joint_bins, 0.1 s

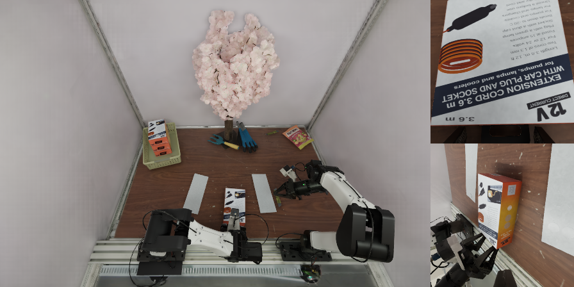R joints -9 77 48 -68 -53 -13, 205 -199 141, 5 80 -60, 3 -60 -80, 1. L joints -94 104 56 -38 -41 -84, 92 -3 35, 65 -8 -76, -13 -99 -1, 59. Camera -120 59 887, 64 2 -77, 0 -100 -2

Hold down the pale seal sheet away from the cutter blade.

128 128 128 128 128 128 6 128 128 128 128 128 128 167
